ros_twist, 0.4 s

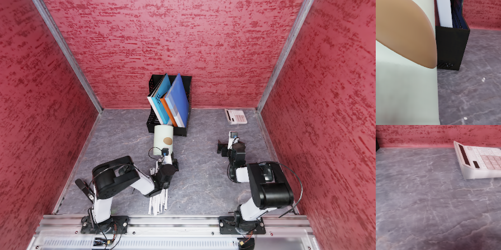R 392 -292 101, 94 2 -34, 2 -100 0, 97. L 327 23 76, 97 -13 -22, -10 -98 15, 6. Camera -130 -68 882, 64 0 -77, 0 -100 0

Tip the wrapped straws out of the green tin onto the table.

right_twist: {linear: {x: 0.000, y: 0.000, z: 0.000}, angular: {x: 0.00, y: 0.00, z: 0.00}}
right_gripper: {position: 0.097}
left_twist: {linear: {x: -0.044, y: -0.026, z: 0.103}, angular: {x: -0.33, y: 0.50, z: -0.35}}
left_gripper: {position: 0.000}
